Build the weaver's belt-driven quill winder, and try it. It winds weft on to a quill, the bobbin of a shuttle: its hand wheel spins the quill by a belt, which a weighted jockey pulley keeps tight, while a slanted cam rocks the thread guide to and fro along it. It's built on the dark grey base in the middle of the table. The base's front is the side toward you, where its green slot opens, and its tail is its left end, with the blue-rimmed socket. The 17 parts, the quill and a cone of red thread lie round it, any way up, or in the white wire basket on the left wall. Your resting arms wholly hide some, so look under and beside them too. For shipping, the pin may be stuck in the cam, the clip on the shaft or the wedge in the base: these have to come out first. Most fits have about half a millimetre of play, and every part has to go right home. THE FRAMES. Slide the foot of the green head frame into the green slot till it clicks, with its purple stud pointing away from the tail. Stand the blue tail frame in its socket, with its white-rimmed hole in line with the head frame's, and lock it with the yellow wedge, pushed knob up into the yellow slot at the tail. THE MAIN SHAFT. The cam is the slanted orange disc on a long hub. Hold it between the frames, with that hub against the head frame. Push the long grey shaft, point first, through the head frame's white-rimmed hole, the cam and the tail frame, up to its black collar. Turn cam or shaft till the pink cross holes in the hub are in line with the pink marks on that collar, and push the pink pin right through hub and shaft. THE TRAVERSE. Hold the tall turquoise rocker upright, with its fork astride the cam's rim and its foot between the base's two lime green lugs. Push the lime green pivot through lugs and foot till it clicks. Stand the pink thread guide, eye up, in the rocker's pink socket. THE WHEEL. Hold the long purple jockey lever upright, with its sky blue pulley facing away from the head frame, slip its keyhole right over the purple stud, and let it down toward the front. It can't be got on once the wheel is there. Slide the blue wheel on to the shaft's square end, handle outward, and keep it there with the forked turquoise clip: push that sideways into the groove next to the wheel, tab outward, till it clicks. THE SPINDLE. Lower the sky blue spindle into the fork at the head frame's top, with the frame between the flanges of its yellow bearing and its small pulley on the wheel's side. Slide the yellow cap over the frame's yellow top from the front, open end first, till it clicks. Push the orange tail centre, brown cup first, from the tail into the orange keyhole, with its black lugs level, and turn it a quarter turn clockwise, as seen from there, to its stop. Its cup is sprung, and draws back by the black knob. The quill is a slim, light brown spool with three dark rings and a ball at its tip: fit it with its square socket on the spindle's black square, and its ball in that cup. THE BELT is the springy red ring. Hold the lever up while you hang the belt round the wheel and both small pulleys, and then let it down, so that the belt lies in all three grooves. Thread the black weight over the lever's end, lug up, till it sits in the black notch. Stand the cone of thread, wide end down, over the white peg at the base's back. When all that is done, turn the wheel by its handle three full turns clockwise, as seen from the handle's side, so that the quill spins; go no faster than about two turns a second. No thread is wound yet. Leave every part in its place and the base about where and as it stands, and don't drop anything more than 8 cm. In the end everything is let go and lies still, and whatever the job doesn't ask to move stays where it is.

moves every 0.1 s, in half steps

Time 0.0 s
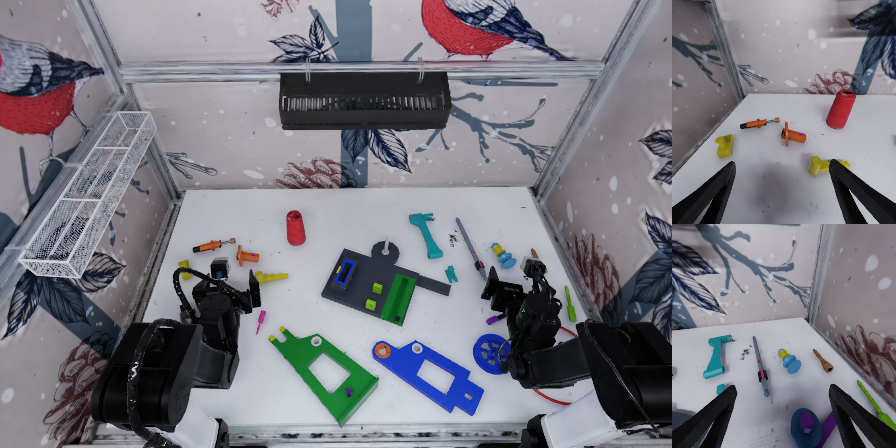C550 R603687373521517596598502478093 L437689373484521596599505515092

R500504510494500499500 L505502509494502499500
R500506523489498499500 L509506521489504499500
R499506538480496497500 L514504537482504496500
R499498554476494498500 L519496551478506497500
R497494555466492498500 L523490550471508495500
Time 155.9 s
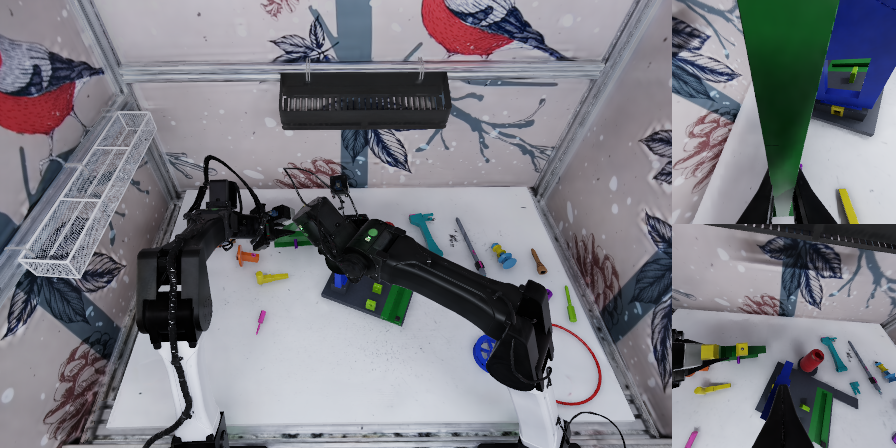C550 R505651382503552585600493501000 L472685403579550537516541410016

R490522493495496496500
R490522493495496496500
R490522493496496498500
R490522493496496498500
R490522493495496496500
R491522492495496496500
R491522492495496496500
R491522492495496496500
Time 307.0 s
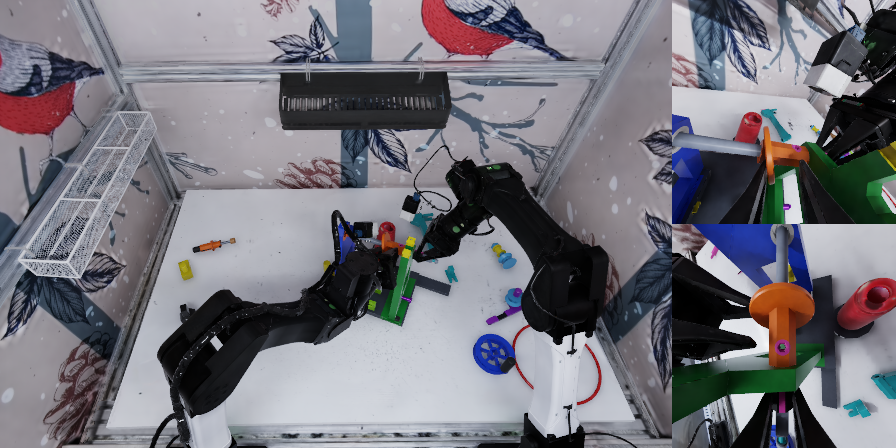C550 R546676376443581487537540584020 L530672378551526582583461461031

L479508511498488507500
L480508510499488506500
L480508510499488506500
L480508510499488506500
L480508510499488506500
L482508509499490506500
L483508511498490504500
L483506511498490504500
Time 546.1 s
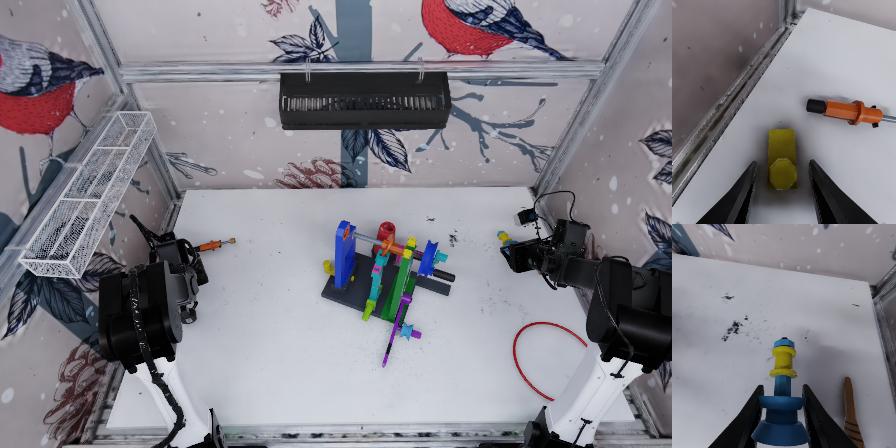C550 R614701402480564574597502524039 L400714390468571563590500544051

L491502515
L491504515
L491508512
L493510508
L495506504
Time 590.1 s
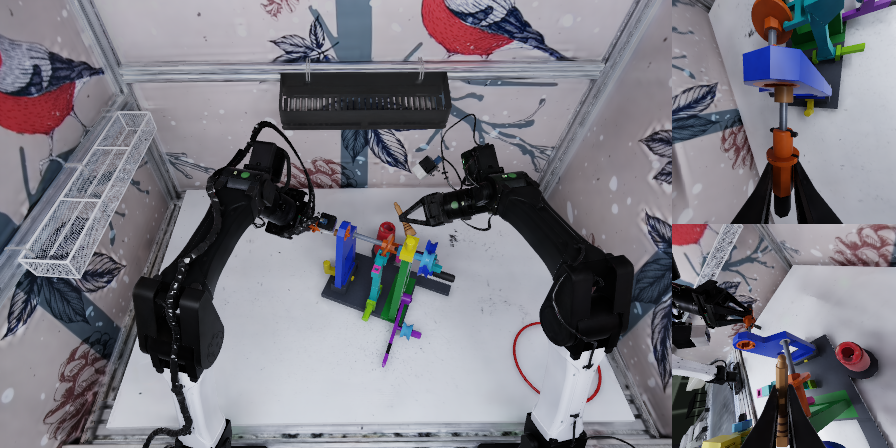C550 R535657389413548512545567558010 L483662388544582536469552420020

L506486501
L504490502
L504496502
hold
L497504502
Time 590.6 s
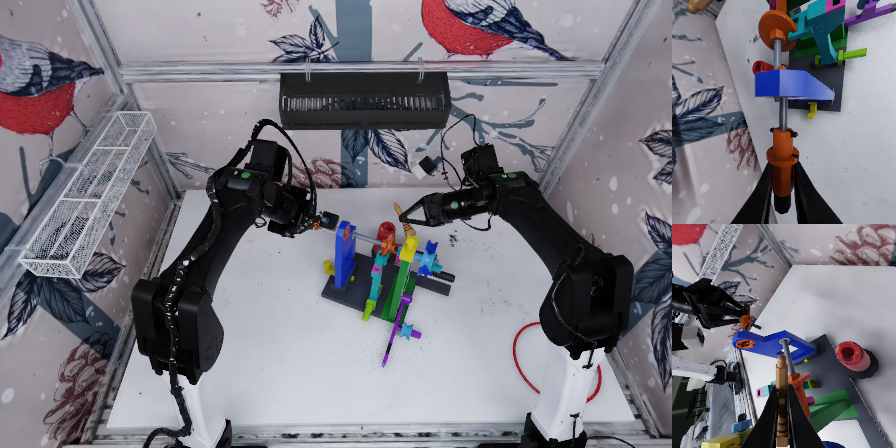C550 R535658389413548512545568558010 L485660388546581537469554421020

L492504503
L494504502
L496504501
L498504501
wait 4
L506504498
L514502495
L520502493
L520502493
L521502491
L520502493
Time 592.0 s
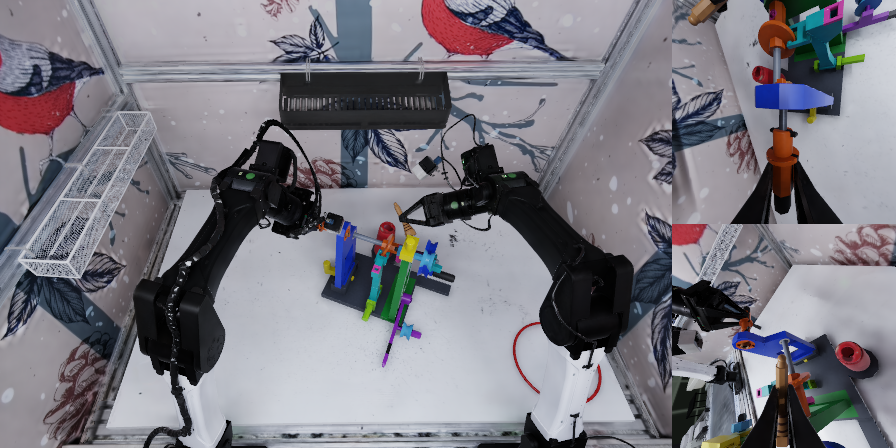C550 R535658389413548512545568558010 L487660387546581536469553421020

L517502492
L515502493502496503500
L509502495
L500502497502496503500
L492504499501494504500
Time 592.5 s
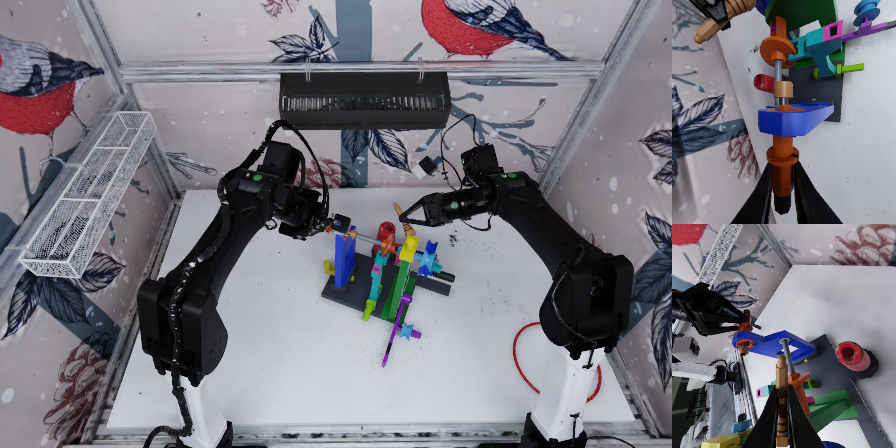C550 R535658389413548512545568558010 L491660386548580536468554422020

L490504500501494504500
L492504499502494506500
L492504499502496506500
L492504499501496504500
L494500499
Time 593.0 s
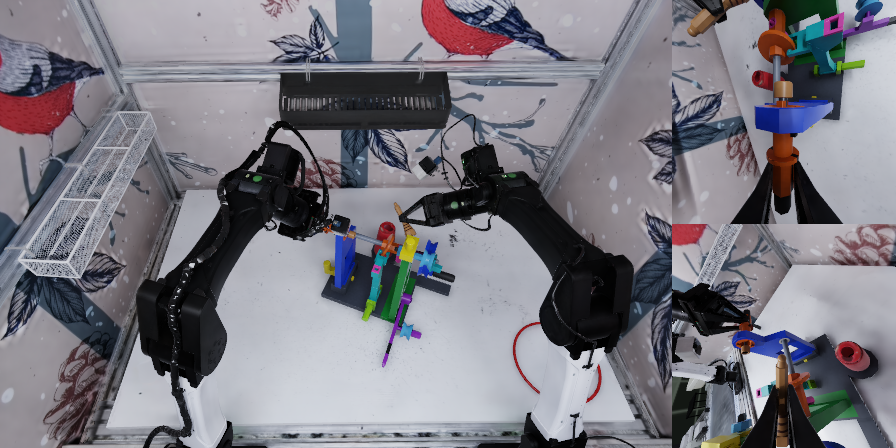C550 R535658389413548512545567558010 L490660386545581537469553421020

hold
hold
hold
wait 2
L508502497
L512502493
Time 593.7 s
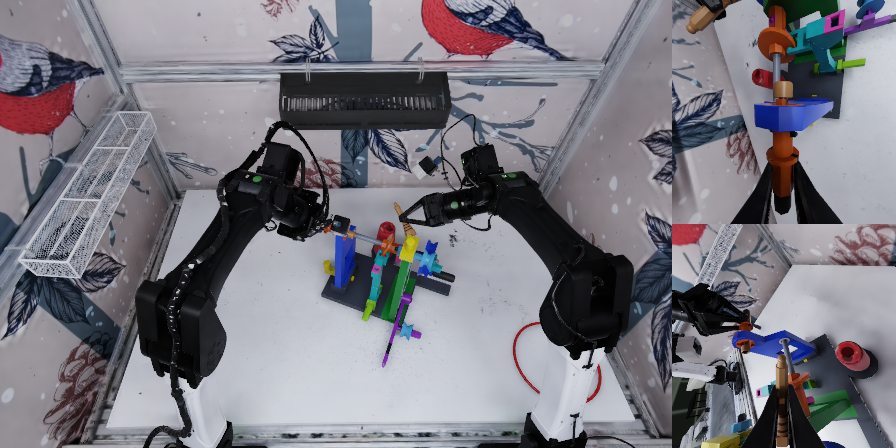C550 R535658389413548512545567558010 L490660386545581537469553421020

L511502494
L512498496
L512496496
L510496497
L508496497
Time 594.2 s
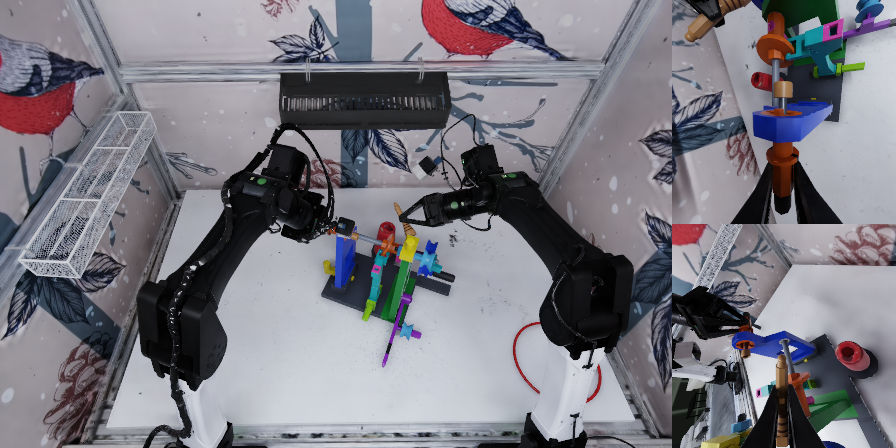C550 R535658389413548512545568558010 L492660385544581538469553421020

L506498498
L504500499
L503500498
L503500498
L503500498
L503500498
L503500498
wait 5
L508500497
L514500495
L518500491
L520500493
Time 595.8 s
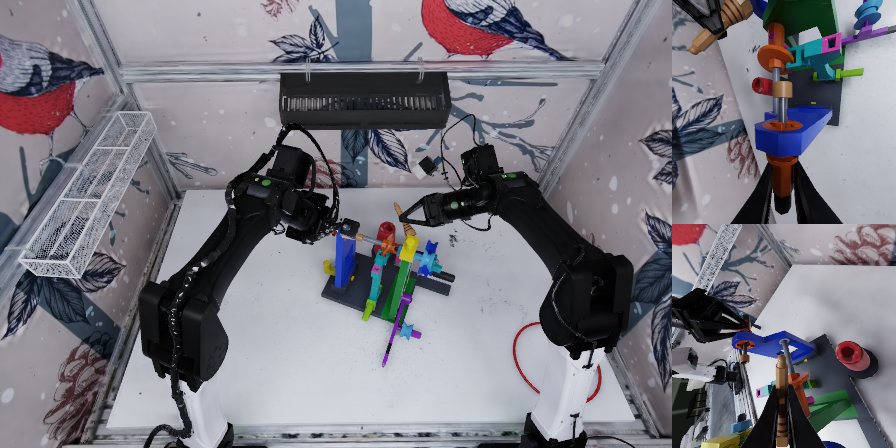C550 R535658389413548512545568558010 L495660384545581537468553422020

L508502497
L506500498500500500500
L506500498
L503500498
hold
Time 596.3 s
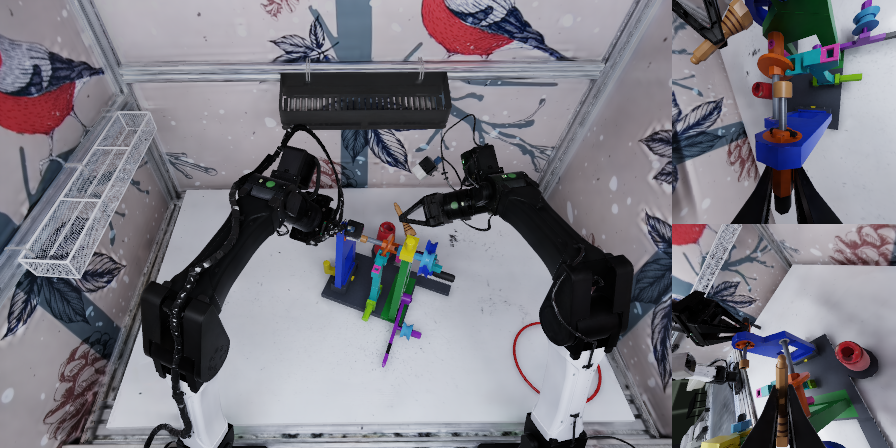C550 R535658389413548512545568558010 L496660383546581537468553422020

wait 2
L500500500503500498500
L500500500506500498500
L497500502509498495500
L495500504512498496500
L494500505514498495500
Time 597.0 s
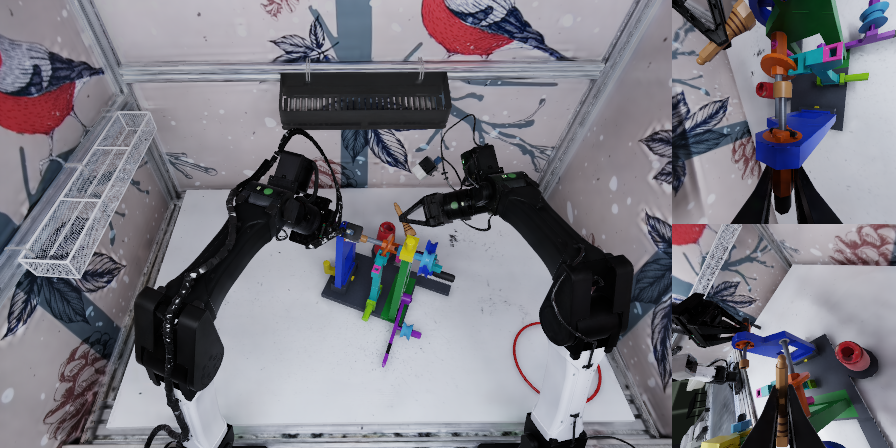C550 R535658389413548512545568558010 L496660383547578541470558424020

L494500505515498493500
L494500505518498494500
L496500505520500493500
L495500506521500491500
L495500506524500492500
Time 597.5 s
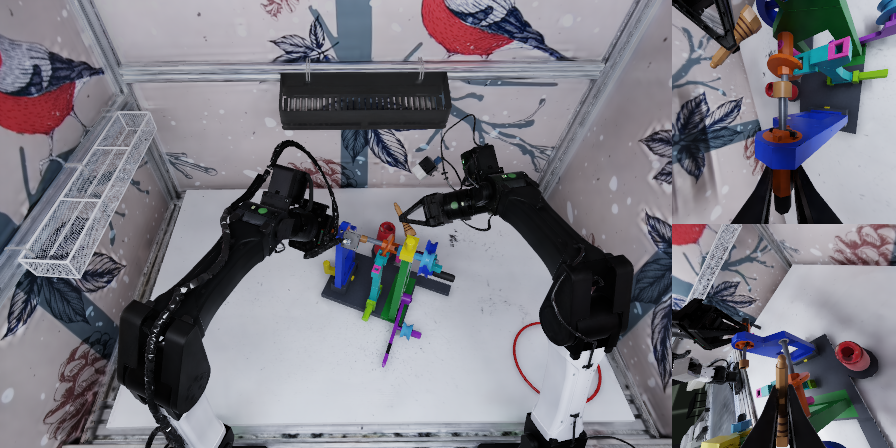C550 R535658389413548512545568558010 L496660383551569551473569433020

L495500506527500489500
L496500505529500488500
L498500507530498487500
L498500507530500487500
L498498507530500487500
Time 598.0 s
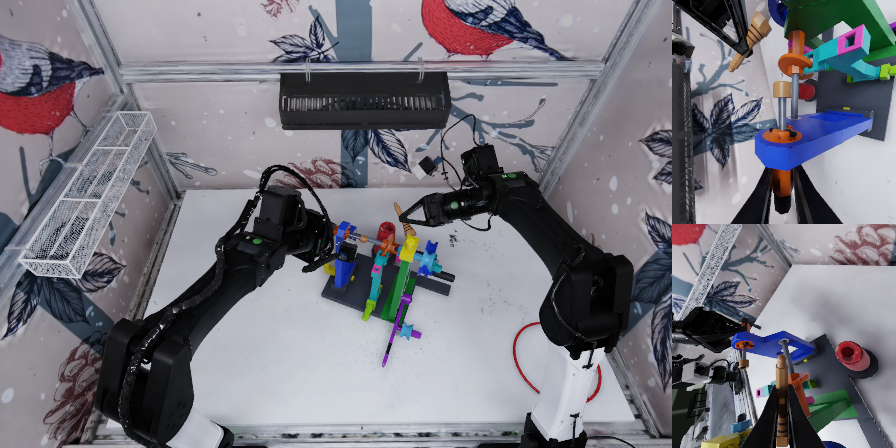C550 R535658389413548512545568558010 L496660383556553564480583448020

L498500507531500488500
L498500507530500487500
L498498507530500487500
L498498507529500488500
L498498507529500488500
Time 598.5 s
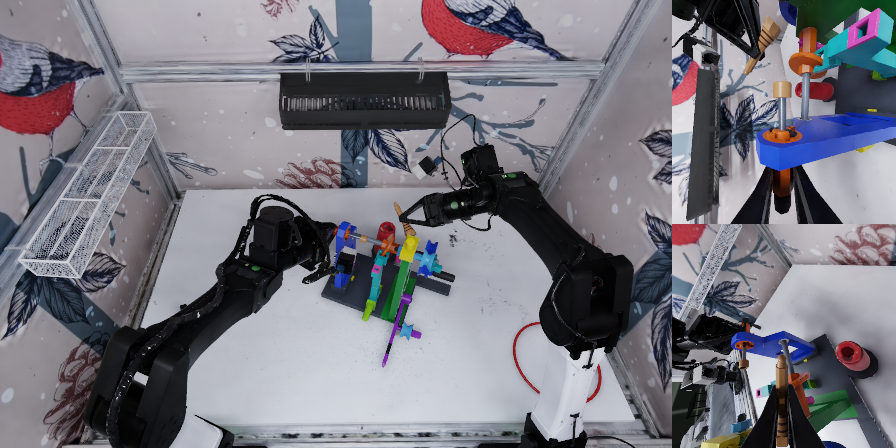C550 R535658389413548512545568558010 L496660384560534573487593466020

L496500505530500487500
L496500505530500487500
L498498507530500487500
L499498506529502488500
L500498507529502488500
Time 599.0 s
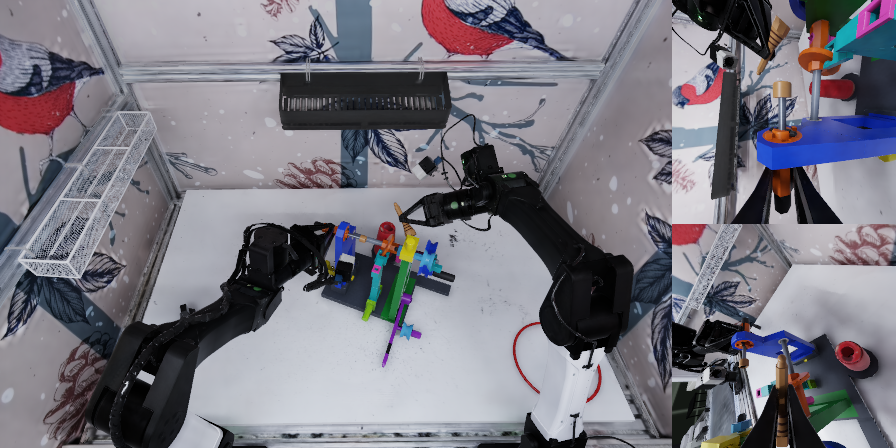C550 R535658389413548512545568558010 L496659384561516578494599484020

L500500507530502487500
L499498506530502487500
L499498506530502487500
L499498506525502491500
L499498506521500491500
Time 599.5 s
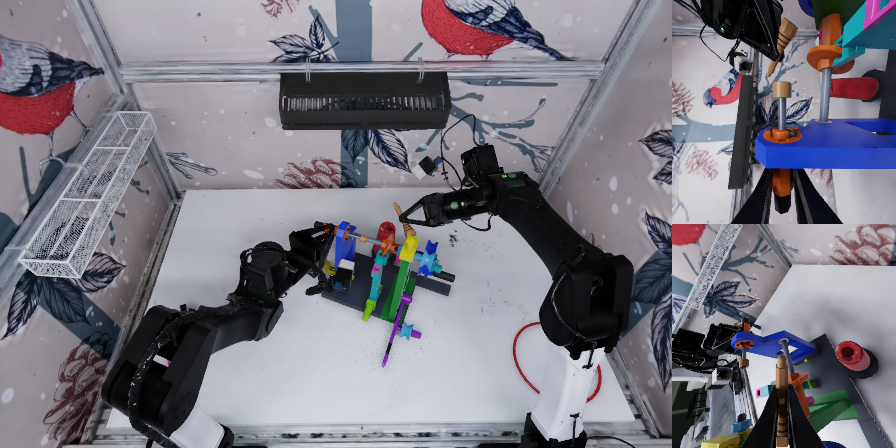C550 R535658389413548512545568558010 L496659384562500579501600500020

L499500506515500493500
L499500506511500494500
L498500507508500497500
L498500507
L496500505
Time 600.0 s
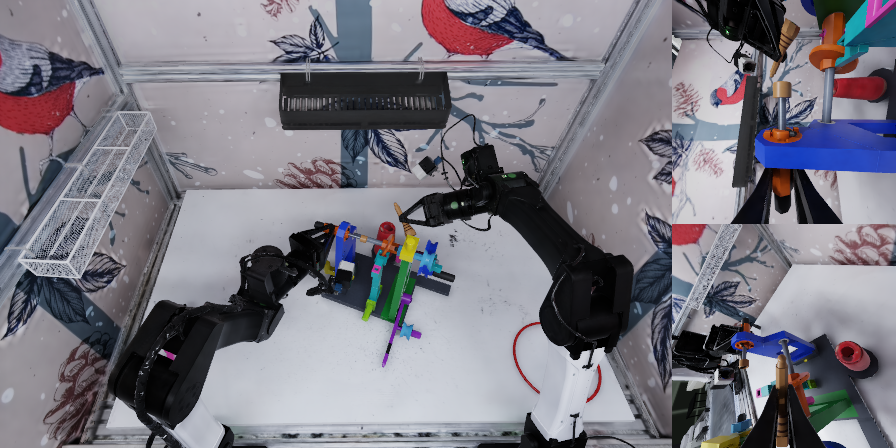C550 R535658389413548512545568558010 L497659384562496578502600503020

L498500507
L496500505
L496500505
L497500502
hold
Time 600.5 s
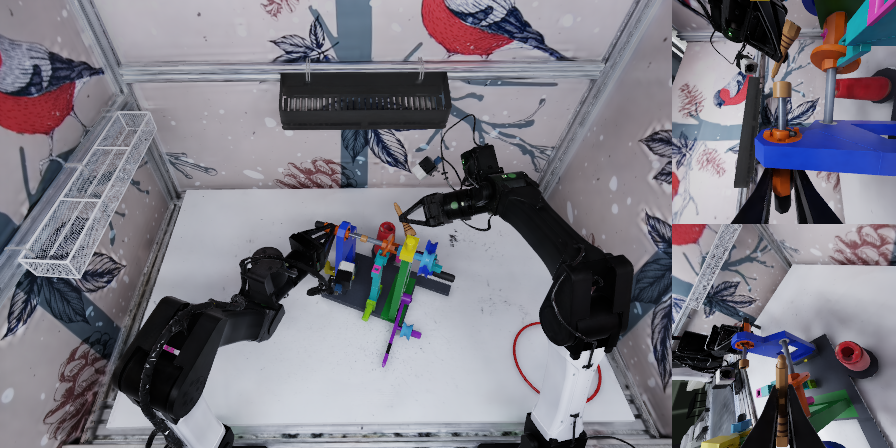C550 R535658389413548512545568558010 L497659384562494578503600506020

hold
hold
L498500501500500500514
L500500500500500500510
L500502503498500501505
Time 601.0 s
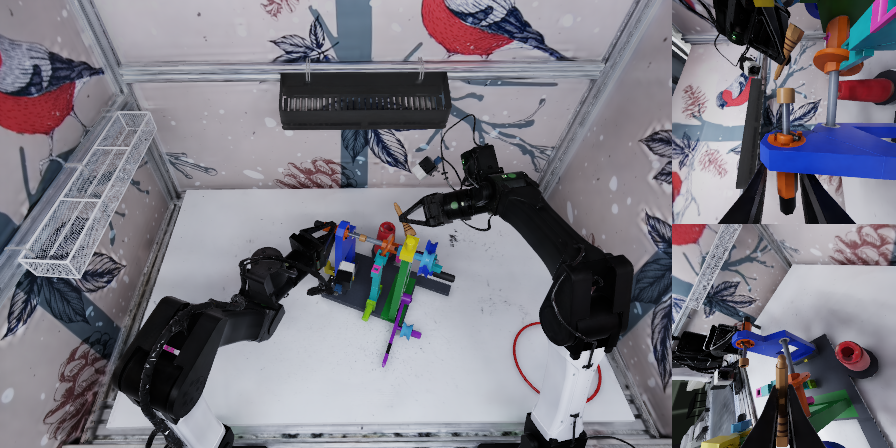C550 R535658389413548512545568558010 L497658384563492577504600507031

L498506504
L498508504
L498508504
L498508504
L498506504
